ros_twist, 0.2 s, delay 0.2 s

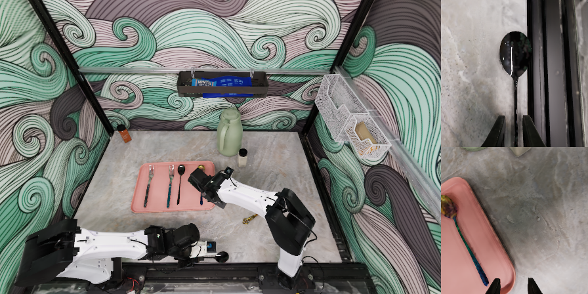R 285 -57 86, 42 -9 -90, -48 -87 -14, 32. L 68 6 30, 0 -53 -85, -100 0 0, 20. Camera -116 -58 877, 65 -1 -76, -1 -100 1

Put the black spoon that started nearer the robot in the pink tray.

right_twist: {linear: {x: -0.041, y: -0.127, z: -0.010}, angular: {x: -0.16, y: -0.03, z: -0.41}}
right_gripper: {position: 0.033}
left_twist: {linear: {x: -0.003, y: -0.002, z: -0.007}, angular: {x: 0.00, y: 0.00, z: 0.00}}
left_gripper: {position: 0.020}
